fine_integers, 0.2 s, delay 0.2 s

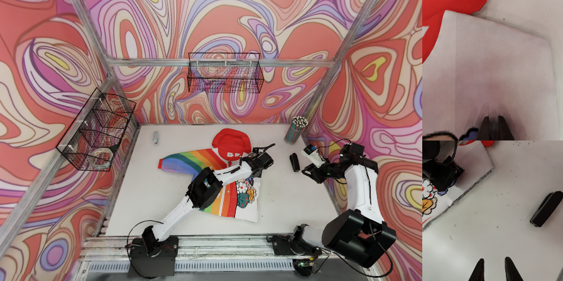R 261 -362 198, 46 33 -82, 57 -82 -2, 19. L 375 -163 23, 55 -14 -83, -25 -97 0, 8. Camera -126 66 878, 64 -1 -77, -1 -100 0
26070,-36168,19779,-27053,-8322,-8340,1895,37517,-16273,2323,29133,-3651,8969,782

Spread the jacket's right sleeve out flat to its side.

26083,-36162,19797,-27048,-8321,-8350,2018,37387,-15063,6726,28297,-3143,8427,264
